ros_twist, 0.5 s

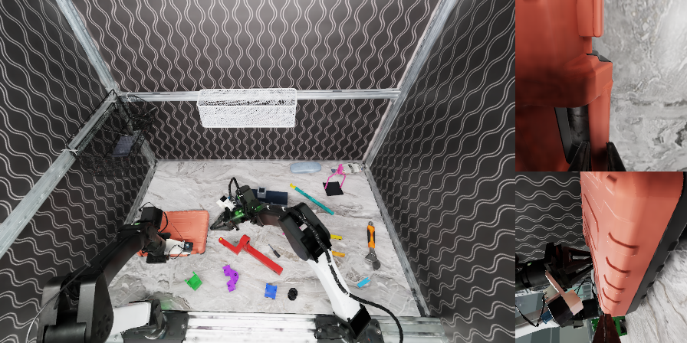R 319 161 73, -34 91 -24, 8 -23 -97, 0. L 222 326 49, 14 2 -99, -99 -6 -14, 17. Camera -82 -44 870, 66 4 -75, 3 -100 -3

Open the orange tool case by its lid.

right_twist: {linear: {x: 0.000, y: 0.000, z: 0.000}, angular: {x: 0.00, y: 0.00, z: 0.00}}
right_gripper: {position: 0.000}
left_twist: {linear: {x: -0.004, y: 0.000, z: 0.006}, angular: {x: 0.00, y: 0.05, z: 0.00}}
left_gripper: {position: 0.012}
